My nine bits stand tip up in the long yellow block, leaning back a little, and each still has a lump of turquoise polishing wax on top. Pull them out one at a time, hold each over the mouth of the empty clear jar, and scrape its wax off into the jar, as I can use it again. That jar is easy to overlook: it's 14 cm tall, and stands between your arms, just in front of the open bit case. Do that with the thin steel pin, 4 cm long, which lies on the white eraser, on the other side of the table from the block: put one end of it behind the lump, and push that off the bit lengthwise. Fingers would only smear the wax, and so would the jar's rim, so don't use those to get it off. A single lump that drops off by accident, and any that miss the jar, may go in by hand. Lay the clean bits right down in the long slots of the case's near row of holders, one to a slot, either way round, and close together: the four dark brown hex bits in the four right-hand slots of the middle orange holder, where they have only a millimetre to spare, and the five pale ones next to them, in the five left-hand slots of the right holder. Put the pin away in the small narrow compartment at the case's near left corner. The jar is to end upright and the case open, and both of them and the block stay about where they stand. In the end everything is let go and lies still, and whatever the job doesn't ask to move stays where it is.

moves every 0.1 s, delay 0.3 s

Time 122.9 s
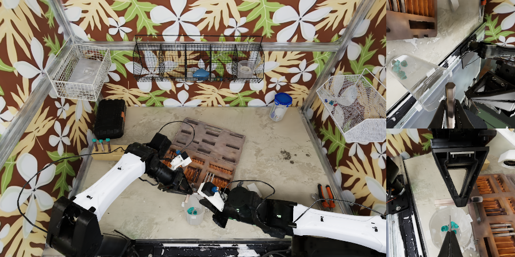C551 R505673311423552537544501590002 L499675322571564472561424480010

R501482485503496506499 L516513543520491545490
R502484489502497505499 L518527545521491543490
R502487492502498504499 L520538545521491540490
R502492496502499503499 L515555539518492531490
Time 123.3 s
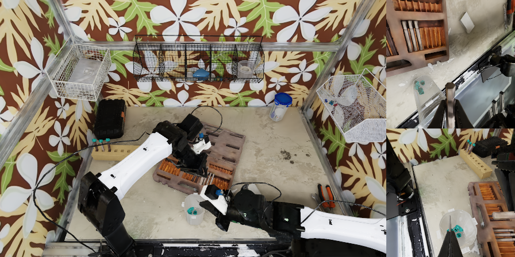C551 R505667307418546535540502592002 L512672335546588485579452463010

R502494497 L512566534515493523490
R502495499 L501565525511493515490
R502495499 L498560522509494509490
R502495499 L496551517507495506490
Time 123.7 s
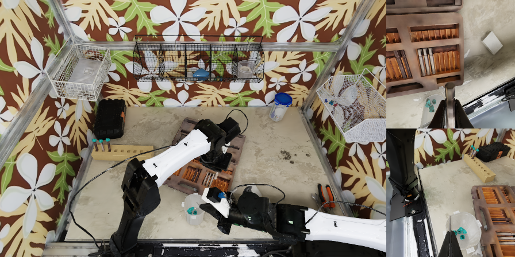C551 R505665305416544533538502593002 L524685344517599500589485457010

R502496499 L497543515506496504490
R501496499 L497533514506496504490
L496526512505496504490
L495518511505496505490
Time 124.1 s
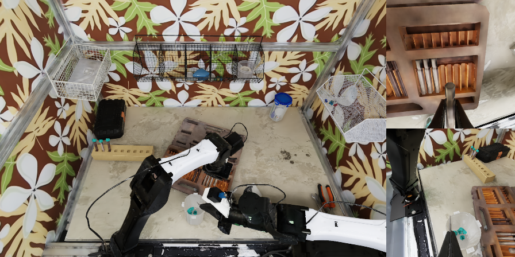C551 R505664305416543533538502593002 L524702346508600503591494459010

L493513509504496505490
L492511508504497505490
R500502500 L491511508504497506490
R500503500 L490511507503497506490
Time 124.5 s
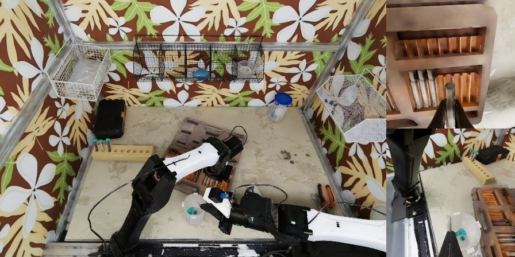C551 R505663304415542533538502593002 L526707347509599505591493459010

R501503500 L490510507503497506490
R501503500 L491510505503497505490
R501504500 L493507504502498504490
R501503500 L496503503501498502490
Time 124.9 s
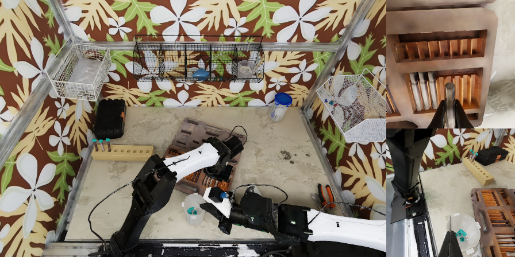C551 R505663305415541534538502593002 L525707348509599506591495459010

L499500503
L500498502
L501498501
L501498501
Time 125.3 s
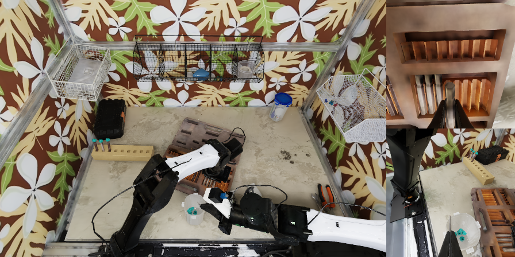C551 R505663304415542534538502593002 L523710348504600508592499461010

L501498501
L501498501
L501498501
L502498500
L502498500
L502498500
L502498500
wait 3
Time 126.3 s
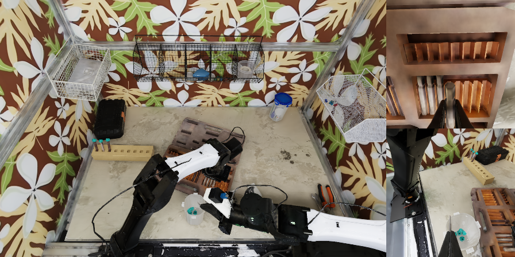C551 R505663304415541534538502593002 L523710349504600508592499462011

hold
L502503501
L503507502501500499490
L502511502
L500514502
L497516499
L494518497498500502490
